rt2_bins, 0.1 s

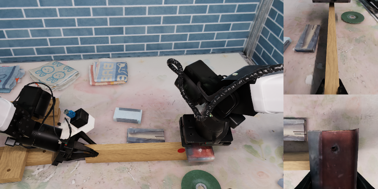R 242 -160 88, 34 1 -94, 3 -100 0, 62. L 243 101 46, 3 -87 -48, -100 -3 -1, 18. Camera -124 1 561, 75 -4 -66, -3 -100 3

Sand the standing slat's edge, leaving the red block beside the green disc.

0 128 128 126 128 128 128 196 128 128 128 128 128 128 255
